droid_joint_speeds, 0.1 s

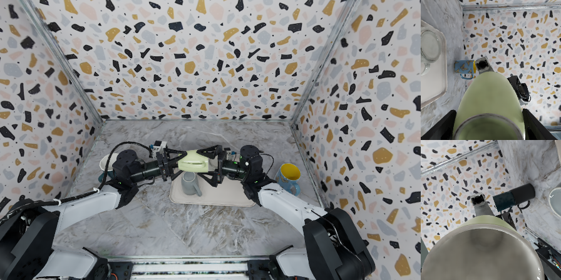R joints 23 81 41 30 -49 103, 305 -35 227, 30 94 -13, -37 -2 -93, 94. L joints -26 87 38 45 45 -89, 315 25 229, 35 -94 -3, 3 -2 100, 73. Camera -59 -55 792, 64 -2 -77, -1 -100 2

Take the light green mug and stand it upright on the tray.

[0.00, 0.00, -0.02, 0.02, -0.04, -0.02, 0.44, 0.01, 0.01, -0.01, 0.03, 0.00, 0.00, 0.67]
